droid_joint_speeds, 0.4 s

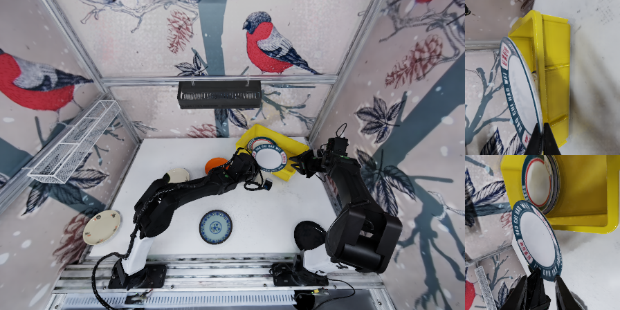R joints -20 90 71 -39 -42 48, 392 -324 212, 60 51 -62, -52 -34 -79, 31. L joints -50 126 96 1 -2 86, 401 -180 153, 58 -64 -50, -36 35 -87, 4. Camera -52 -56 795, 64 0 -77, -1 -100 -1

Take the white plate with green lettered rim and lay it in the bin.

[-0.07, -0.08, -0.32, 0.31, -0.12, 0.01, 0.67, 0.01, 0.01, 0.02, -0.02, 0.02, 0.01, 1.00]
